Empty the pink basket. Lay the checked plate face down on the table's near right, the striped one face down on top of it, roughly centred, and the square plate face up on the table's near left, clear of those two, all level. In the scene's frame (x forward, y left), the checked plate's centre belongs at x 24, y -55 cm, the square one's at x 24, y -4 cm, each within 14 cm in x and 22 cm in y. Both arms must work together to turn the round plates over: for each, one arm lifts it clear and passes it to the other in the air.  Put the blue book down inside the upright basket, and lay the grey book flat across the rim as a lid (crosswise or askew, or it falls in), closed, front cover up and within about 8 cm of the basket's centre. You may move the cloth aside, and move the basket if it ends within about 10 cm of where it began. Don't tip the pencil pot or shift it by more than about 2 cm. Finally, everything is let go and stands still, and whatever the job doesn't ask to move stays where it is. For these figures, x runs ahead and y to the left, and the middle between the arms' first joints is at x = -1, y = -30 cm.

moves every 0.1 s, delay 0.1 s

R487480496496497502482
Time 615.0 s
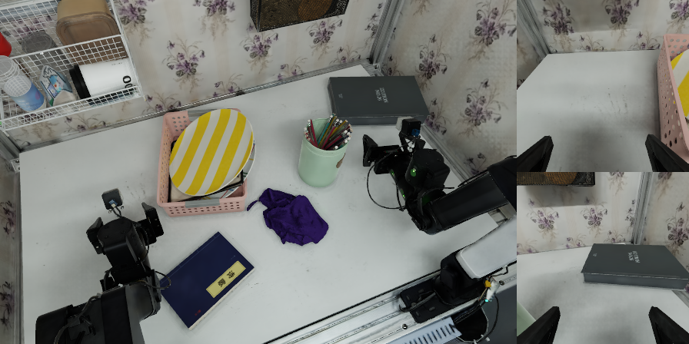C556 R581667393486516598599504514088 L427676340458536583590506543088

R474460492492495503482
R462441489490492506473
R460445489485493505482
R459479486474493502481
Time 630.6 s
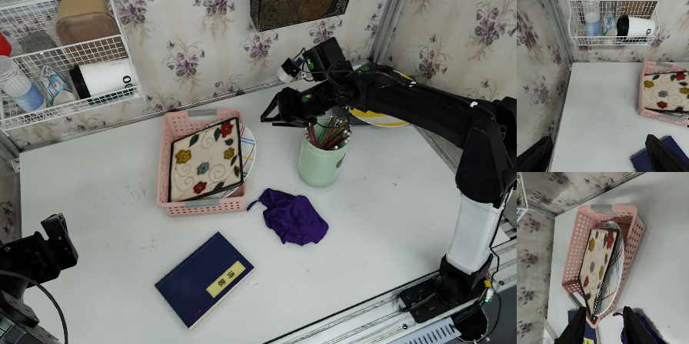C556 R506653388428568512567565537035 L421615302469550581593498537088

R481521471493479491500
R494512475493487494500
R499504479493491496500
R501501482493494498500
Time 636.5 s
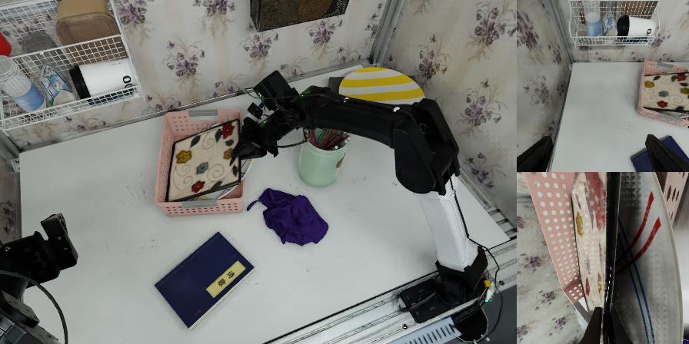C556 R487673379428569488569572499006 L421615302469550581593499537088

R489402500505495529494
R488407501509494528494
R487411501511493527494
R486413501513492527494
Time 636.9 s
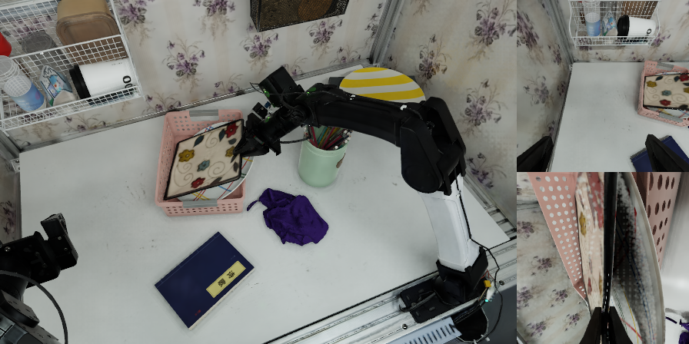C556 R488670379426566486567573490006 L421615302469550581593499537088

R486413500514492527494
R486413501514492527494
R486413501514492527494
R486417501514491526494
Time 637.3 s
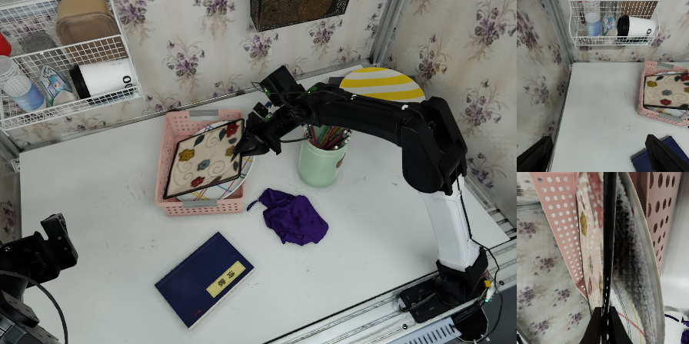C556 R489669379425564486566574489006 L421615302469550581593499537088

R485424500514492524494
R485438499513492521494
R486454499511493516494
R488471502508495512494
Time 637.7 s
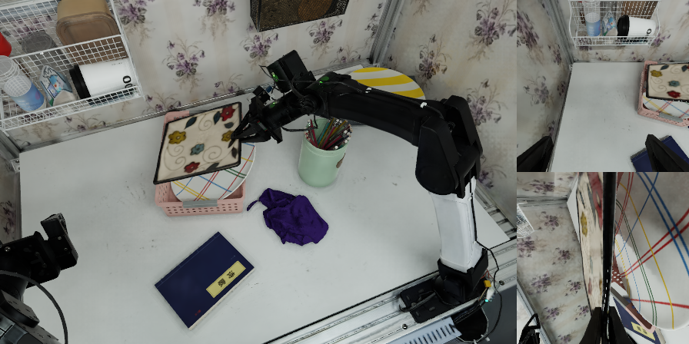C556 R488654379417555487556583495006 L421615302469550581593499537088

R491484504506497507494
R494493505504499504494
R496498504503501502494
R497501504
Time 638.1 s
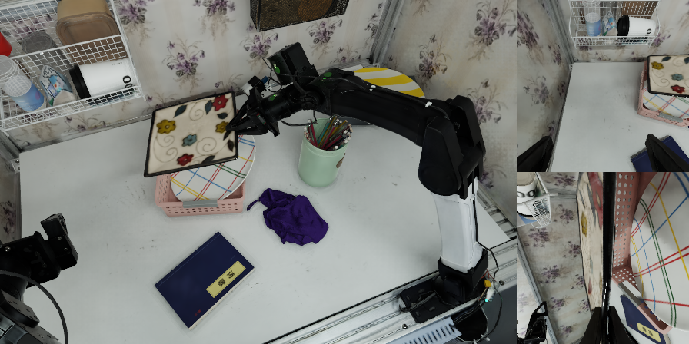C556 R485648379414548486549587502006 L421615302469550581593499537088

R498504503
R500505503
R501506502
R501507502
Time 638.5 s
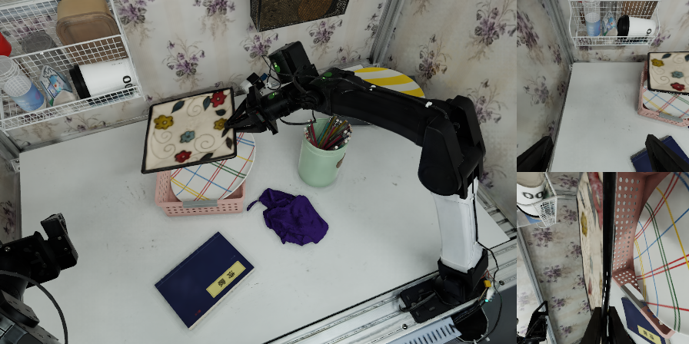C556 R485647380413547487547588504006 L421615302469550581593499537088

R501507501
R501507501
R501507502
R501506502
R501506501
R501506500
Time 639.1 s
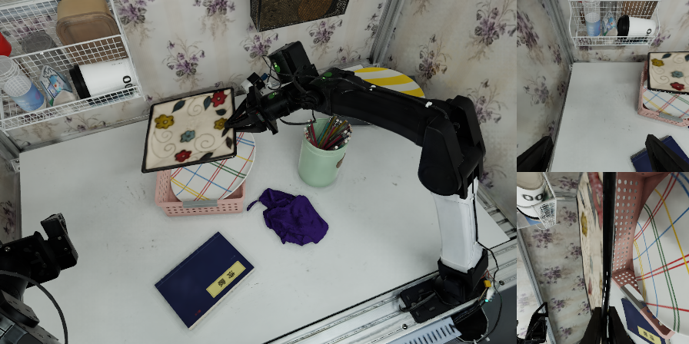C556 R485647380413547488547588503006 L421615302469550581593499537088

R501505499
R500504500
hold
hold
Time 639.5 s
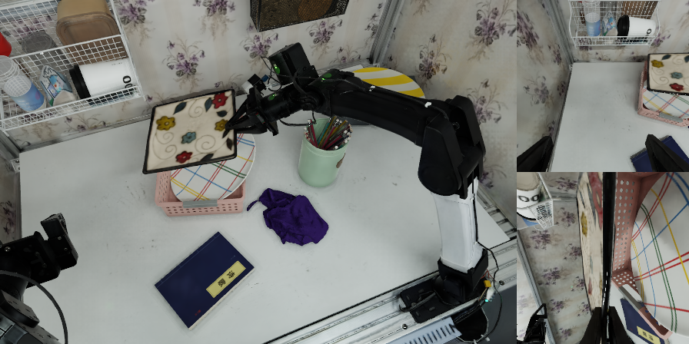C556 R485648380413548488548588502006 L421615302469550581593499537088

hold
R476499487500502497494
R452498473501505495494
R433497461501508494494
R425498451501508494494
R433505448500512495494
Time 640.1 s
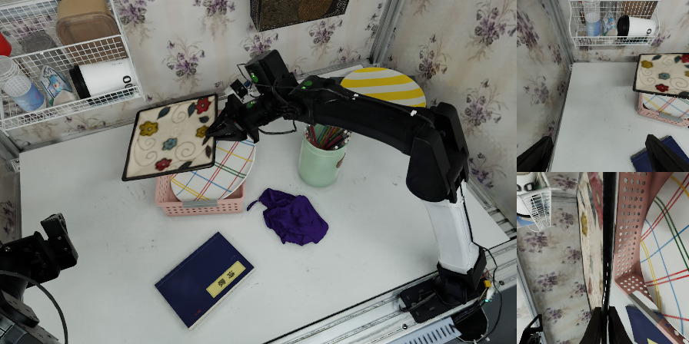C556 R471647371415551491551586503006 L421615302469550581593499537088

R442511455500516495494
R451519460501521497494
R452519464502524500494
R452516465504526503494
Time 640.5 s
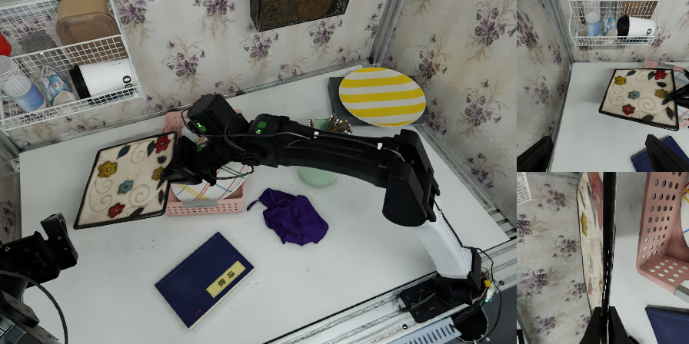C556 R452653346418557494557582499006 L421615302469550581593499537088

R449510465505526506494
R447504464506526509494
R448499461507526512494
R459501459506526514494
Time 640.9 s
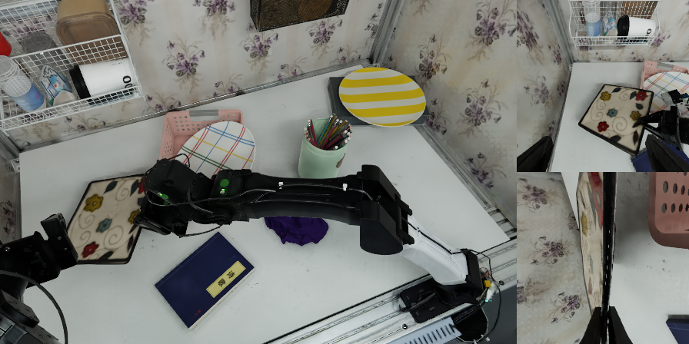C556 R438665327420560506560580492006 L421615302469550581593499537088

R471507460505526515494
R485515467504526515494
R490519474503526516494
R494520490504524515494
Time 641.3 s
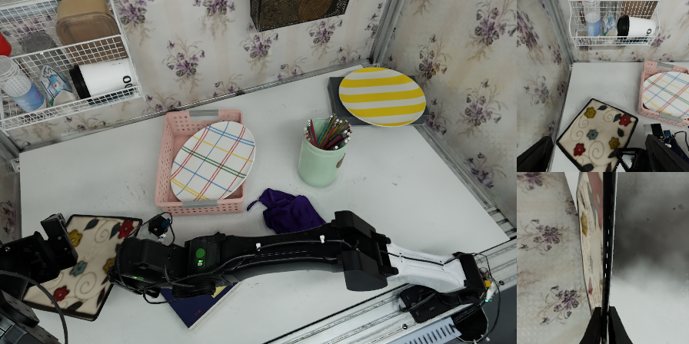C556 R430674303418555514553583486006 L421615302469550581593499537088

R495520508504522513494
R497518524505520511494
R498517532506519510494
R499517532506518508494
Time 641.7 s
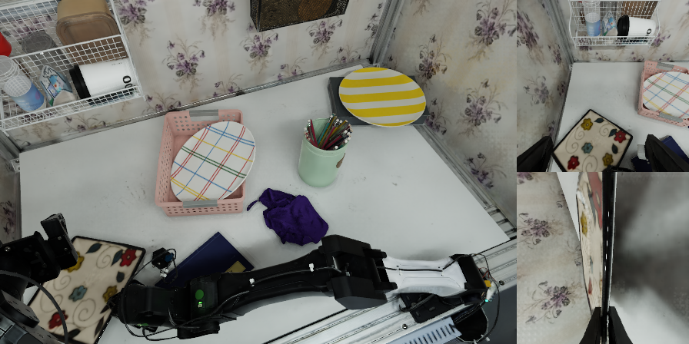C556 R429683295416550519547586482006 L421615302469550581593499537088

R500524529506516506494
R502521526506514504494
R504519524506513501494
R506516523505512499494
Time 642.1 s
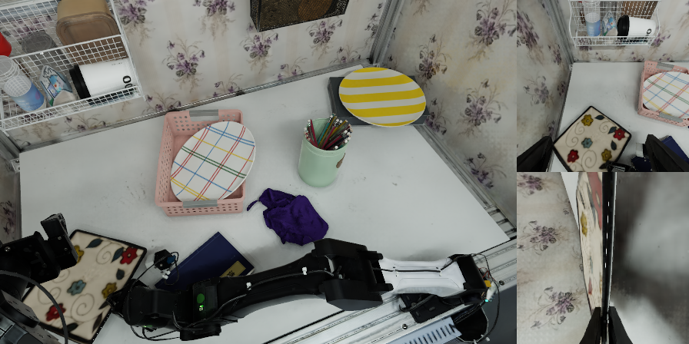C556 R427686297413544522540589480006 L421615302469550581593499537088

R506516523505512499494
R507516523505512498494
R507516523505512498494
R507514522505511498494
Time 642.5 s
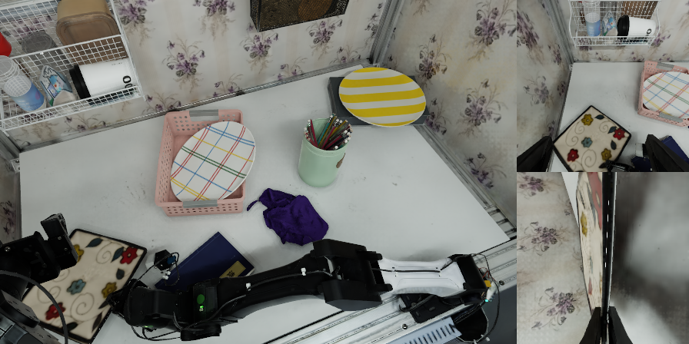C556 R427686297413543523539590480006 L421615302469550581593499537088

R507513520505510497494
R507512517504509497494
R507510514503507497494
R506509510502505497494
